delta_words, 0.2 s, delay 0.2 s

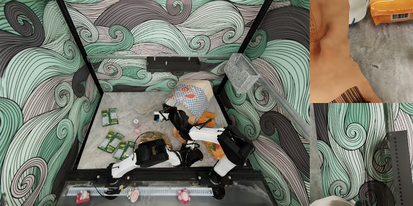R 66 644 536, -45 5 89, 10 -99 10, 3. L 254 858 379, 34 37 86, 93 1 -37, 6. Camera 887, 0 76 65, 100 0 0

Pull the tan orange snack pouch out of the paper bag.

R left 5 up 22 near 1 tipnear 1 cw 1 tipleft 1 close 3 L left 13 down 18 near 49 tipnear 2 cw 21 tipleft 5 close 1
